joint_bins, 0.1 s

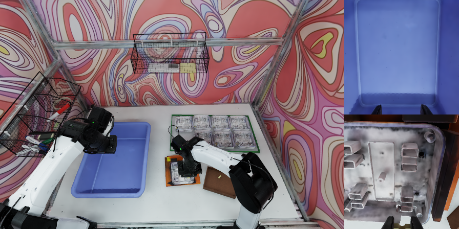R joints 39 102 69 -58 -3 35, 236 -102 59, -4 3 -100, 6 -100 -3, 16. L joints -18 81 86 -76 -6 -16, 287 228 236, 33 0 -94, -1 -100 -1, 38. Camera -100 -44 873, 66 1 -75, -1 -100 -3

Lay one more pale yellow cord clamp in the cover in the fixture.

128 130 127 127 127 128 31 128 128 128 128 128 128 105
